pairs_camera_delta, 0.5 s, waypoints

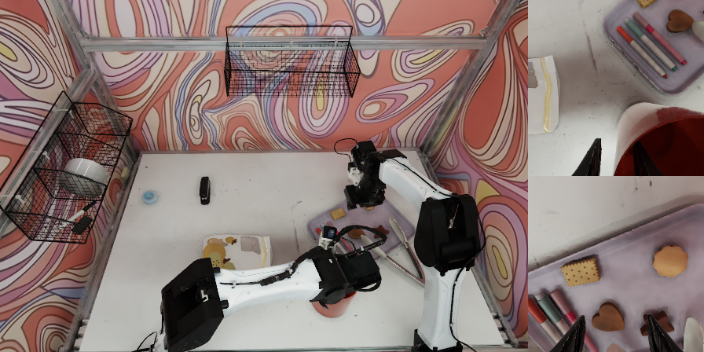R 296 95 971, 1 54 84, 99 -14 8, 56. L 138 241 783, 4 12 99, 98 18 -7, 30. Camera 890, -1 -64 -77

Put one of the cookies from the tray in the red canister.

R: position x=+41 y=-17 z=+25 rotation rx=+4.9 ry=+8.8 rz=+11.6 grip=+1 | L: position x=+1 y=+1 z=+0 rotation rx=-0.2 ry=+0.4 rz=+0.3 grip=-17
